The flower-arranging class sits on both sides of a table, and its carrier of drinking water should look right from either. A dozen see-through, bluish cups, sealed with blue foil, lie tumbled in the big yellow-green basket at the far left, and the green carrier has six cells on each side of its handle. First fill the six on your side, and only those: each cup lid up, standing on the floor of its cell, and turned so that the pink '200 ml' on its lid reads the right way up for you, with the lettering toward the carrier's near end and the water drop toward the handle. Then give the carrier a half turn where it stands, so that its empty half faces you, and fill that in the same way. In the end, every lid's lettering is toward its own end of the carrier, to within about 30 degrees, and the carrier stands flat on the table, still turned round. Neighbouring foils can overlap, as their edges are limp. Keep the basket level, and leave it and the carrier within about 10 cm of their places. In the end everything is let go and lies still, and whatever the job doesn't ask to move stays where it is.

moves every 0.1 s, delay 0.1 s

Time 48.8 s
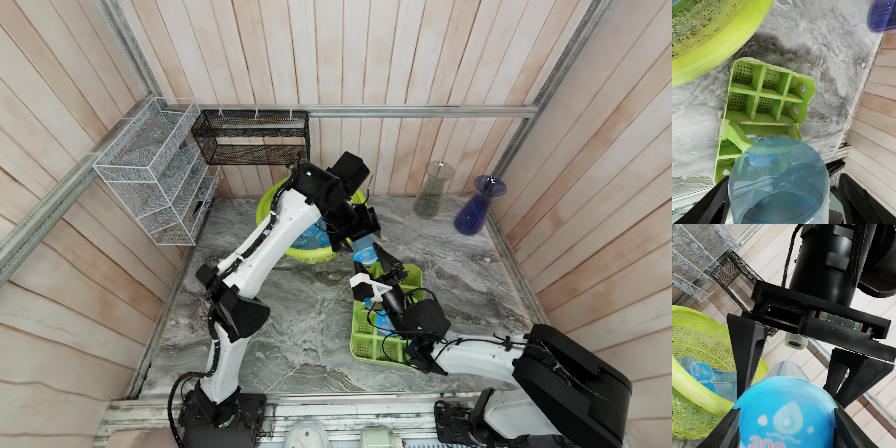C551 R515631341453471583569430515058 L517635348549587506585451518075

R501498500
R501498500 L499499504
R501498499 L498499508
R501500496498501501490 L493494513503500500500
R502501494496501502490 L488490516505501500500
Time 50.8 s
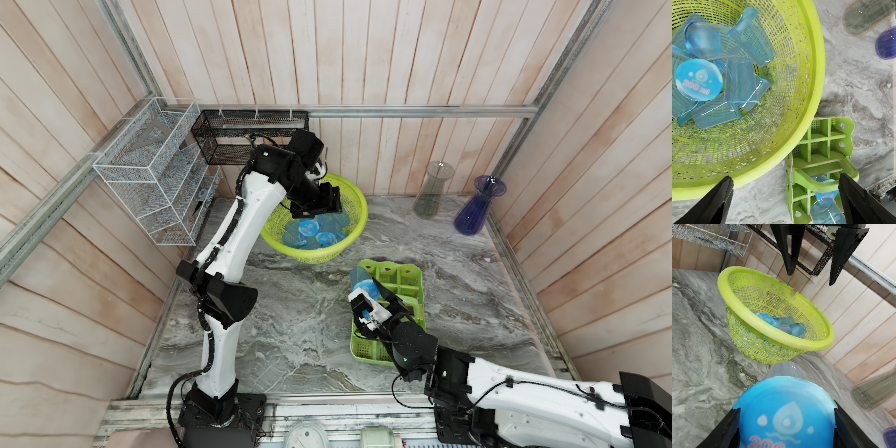C551 R514645323460518590576451544058 L492632370538588528592465485075

R497506486480505504490 L477528530511510514495
R498507486479505503490 L476527530512510514495
R498508486480505502490 L476525529512509514500
R497509485477506502490 L475524527513509515500
R495511482475506502490 L474521525513509515500
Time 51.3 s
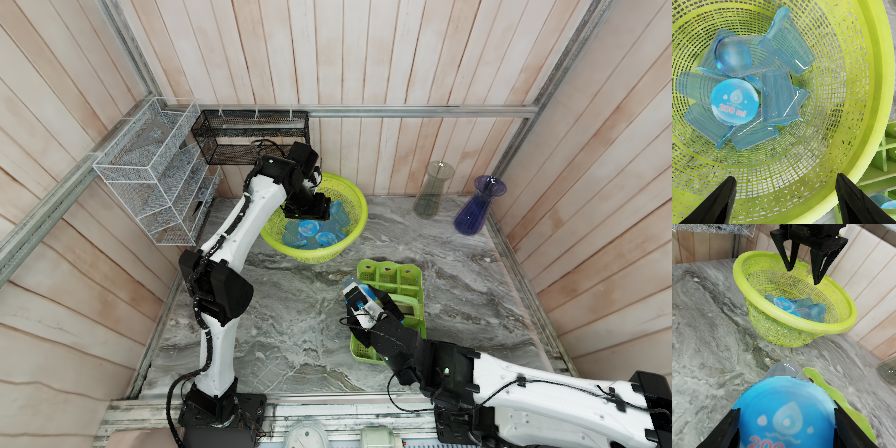C551 R511645318461536585579466551058 L484647378526592528595482473071

R498510485479505501490 L479512520512507511500
R501511484478506500490 L482501516512506508500
R503513484476507499490 L485494514512505506500
R502512484473510499490 L488489510510503504500
R504512484472512499490 L491485507509502503500
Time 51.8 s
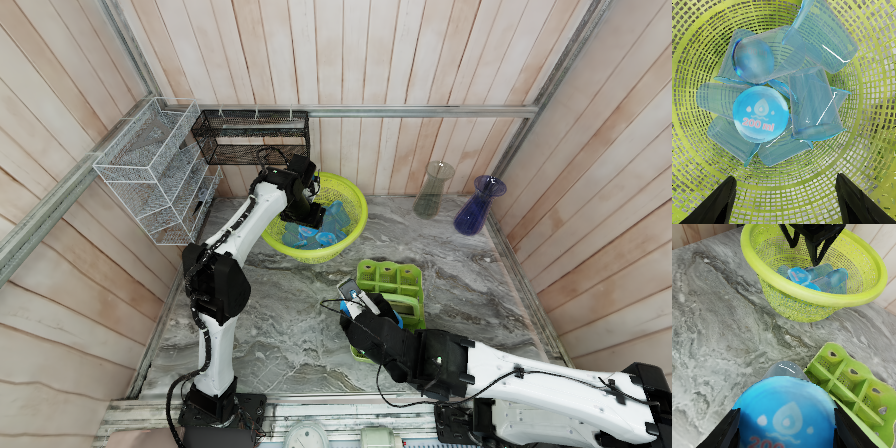C551 R508646314465556575583481553058 L478658382517594530593495465071

R510515486472514498490 L493482506508500501500
R516518488472516497490 L493483504507500501500
R521520492473518496490 L494483503506500501500
R524520496474519495490 L493483502506500501500
R527522500475520494490 L494485502505500500500
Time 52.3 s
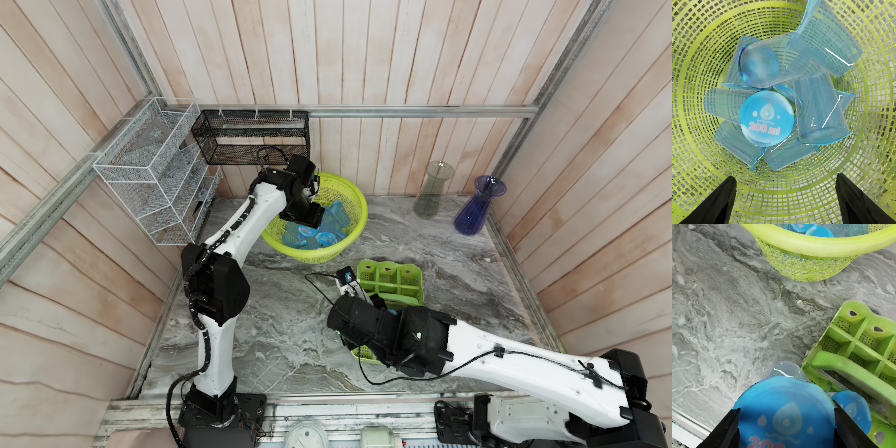C551 R507650312475577559590497543058 L477657384516593533593497463071

R528521503477519494490 L496491502504500500500
R524516500483515495490 L498498501
R522513498486512495490 L500504501
R519510498489510496490 L501505500
R518508500490509496490 L501503500
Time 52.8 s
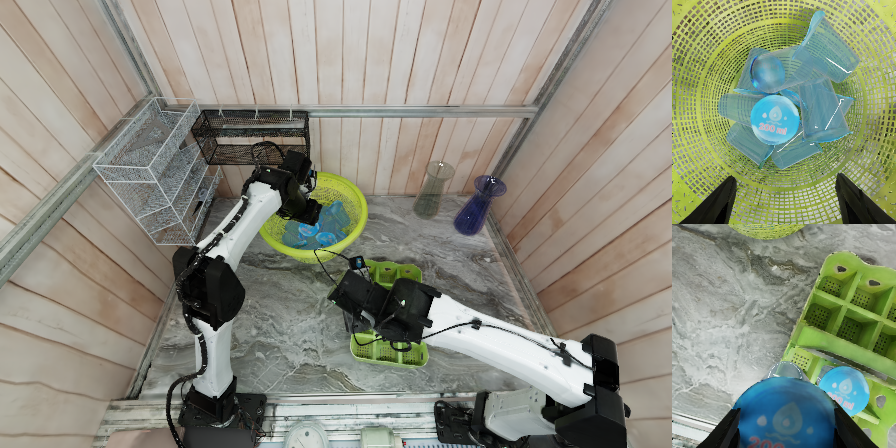C551 R513656315488589544597501525058 L476653384515591537593499463071

R517508502491509496490 L501504500
R516506500492507496490 L501504500
R513504498494506496490 L501503500
R513504498494505496490 L501503500
R513504499494505496490 L501503500
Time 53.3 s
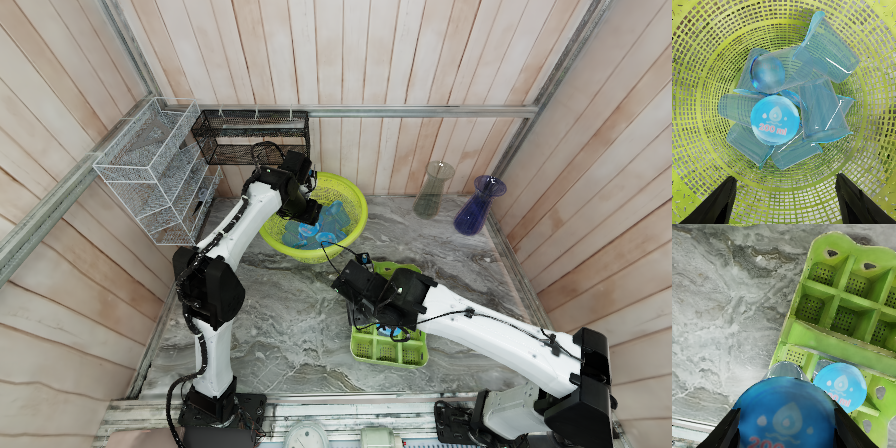C551 R516659317492592539598502517058 L476653384515591537593499463071

R515505500494506496490 L501503500
R513503498495505496490 L501503500
R511502496496503496490 L501503500
R509501495496502496490 L501503500
R509500495497502496490 L501503500
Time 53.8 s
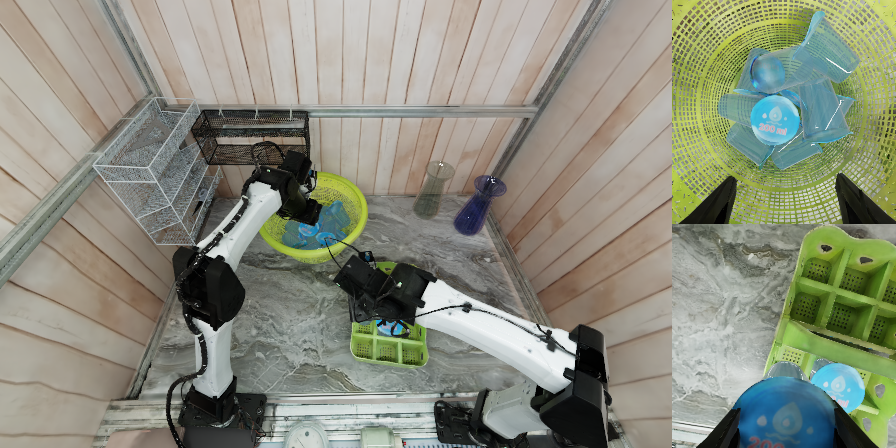C551 R517660318493593536599502514058 L476653384515591537593499463071

R509500495497502496490 L501503500
R510500495497502496490 L501502500
R509500496497502496490 L501502500
R507501497498502497490
R505501498
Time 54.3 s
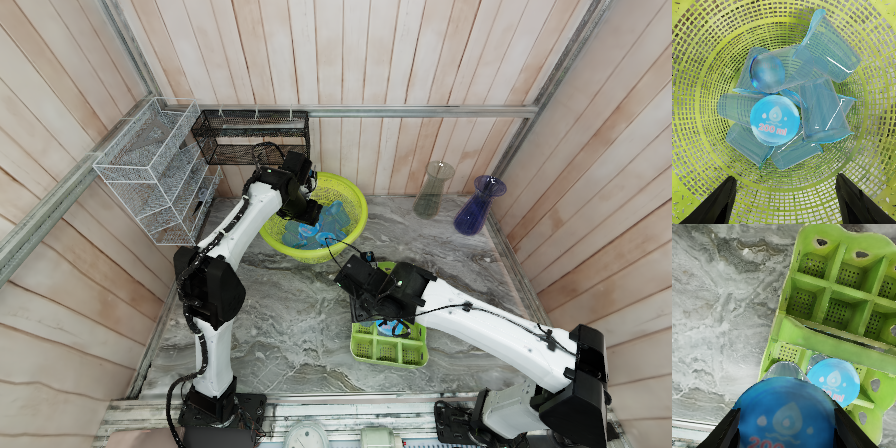C551 R519660317495594534599500513058 L476653384515592537593499463071

R503501499
hold
hold
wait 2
R500501501 L499500501499502501500
R500501502 L499502501499504501500
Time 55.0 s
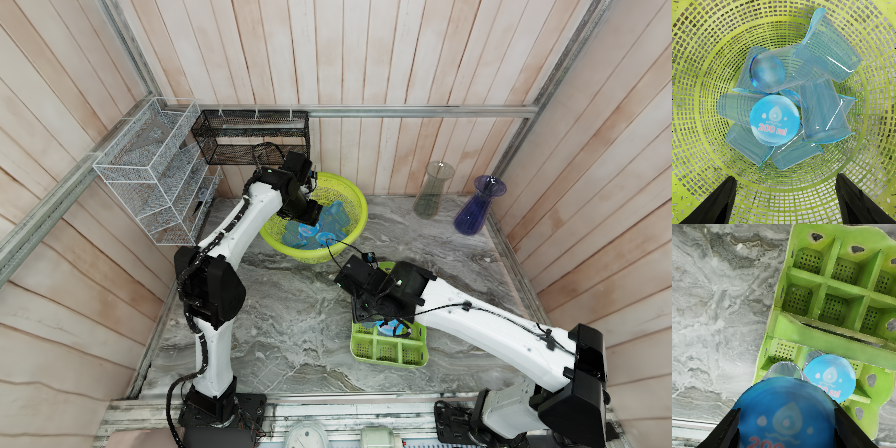C551 R520660317497594533599499512058 L476654384515592537593499463071

R500502503 L499506504499509502500
R499504504 L498510504498514502500
R499507505500501500490 L497513507498520502500
R498511505 L497514508498523502500
R498515504 L498514508498526501504
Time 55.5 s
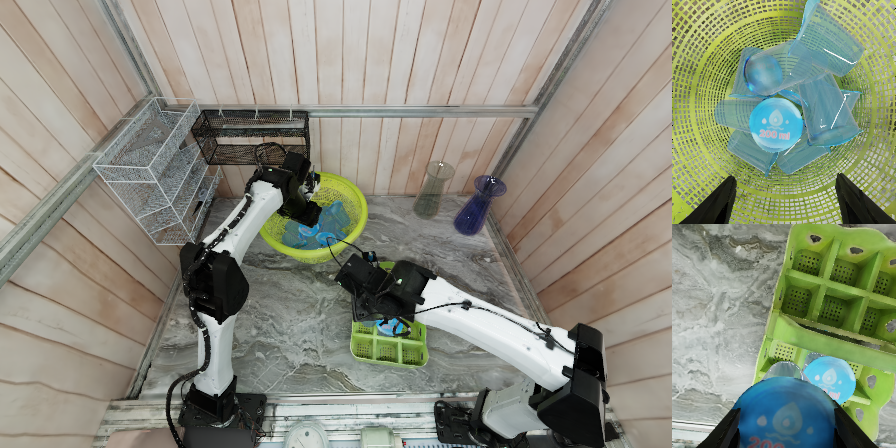C551 R520661318497594533599499511058 L475657386517593533588501452071

R498518502 L499514507498528501500
R498519502 L499514505499529500505
R498518502 L499515504499530499500
R497516504 L498515503500530498500
R496515504 L499514504501530497500
